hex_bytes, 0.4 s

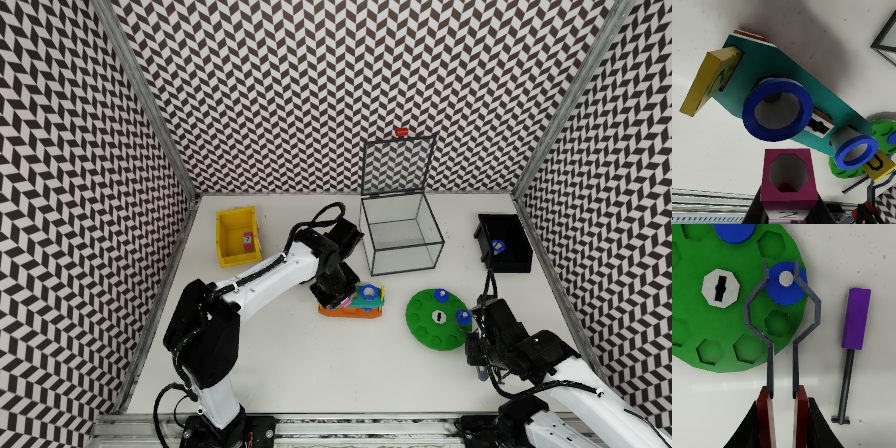R 321 802 282, 2 92 40, 100 0 -5, 27. L 11 756 382, 26 97 3, 80 -23 56, 23. Camera 886, -1 77 63, 100 1 0

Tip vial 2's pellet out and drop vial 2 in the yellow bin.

800800800800800800B637F18177E17F0684796D32
